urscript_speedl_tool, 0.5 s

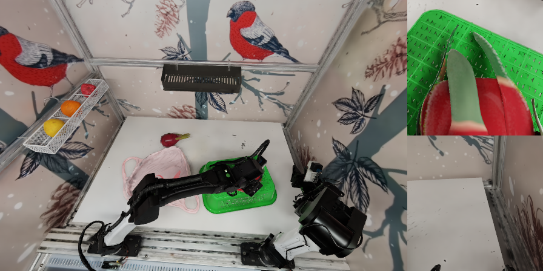R 455 686 365, 12 20 97, 99 1 -13, 44. L 207 670 310, 55 73 41, 59 1 -81, 76. Camera 814, 0 77 64, 100 0 0

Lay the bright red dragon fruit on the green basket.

speedl(in_tool([0.000, 0.000, 0.000, 0.00, 0.00, 0.00]), a=5) # right
rq_move(130) # right
speedl(in_tool([-0.001, 0.001, -0.005, -0.01, 0.00, 0.01]), a=5) # left
rq_move(1) # left
